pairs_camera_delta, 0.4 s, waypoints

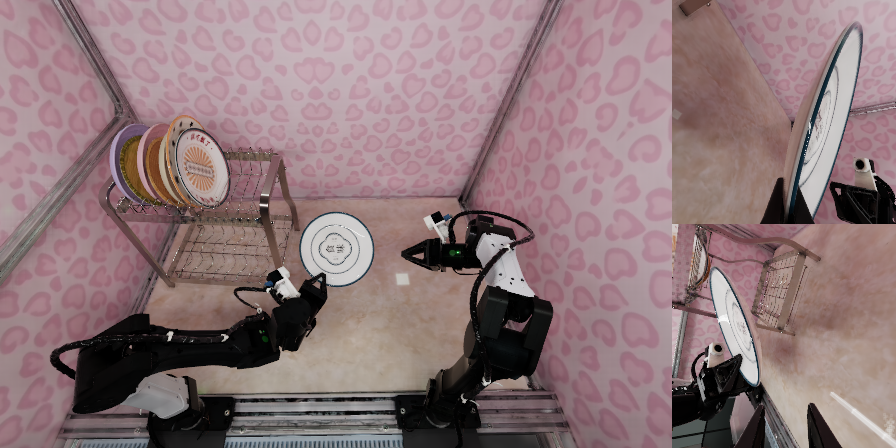R 189 82 791, -88 4 47, 45 33 83, 28. L -37 139 777, 35 -58 73, 36 -63 -68, 5. Camera 890, -1 -64 -77

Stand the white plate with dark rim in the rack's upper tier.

R: position x=+47 y=+8 z=+25 rotation rx=+2.4 ry=+5.3 rz=+3.1 grip=+42 | L: position x=-6 y=-43 z=-36 rotation rx=+2.5 ry=-9.0 rz=+3.2 grip=-5
